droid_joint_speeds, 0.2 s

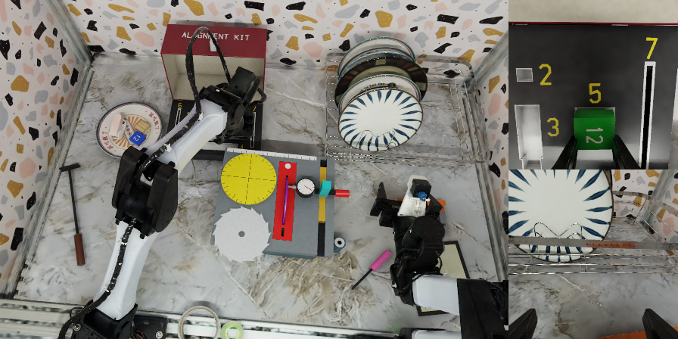R joints 3 88 10 61 8 -1, 351 -310 88, 96 -9 -26, -8 -100 5, 93. L joints -25 139 121 -54 -7 -25, 503 104 47, 34 -2 -94, 3 -100 3, 31. Camera -7 22 887, 43 2 -90, 8 -100 1

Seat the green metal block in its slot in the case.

[0.00, 0.00, 0.00, 0.00, 0.00, 0.00, 0.00, -0.01, -0.03, -0.05, 0.02, -0.01, -0.01, 1.00]
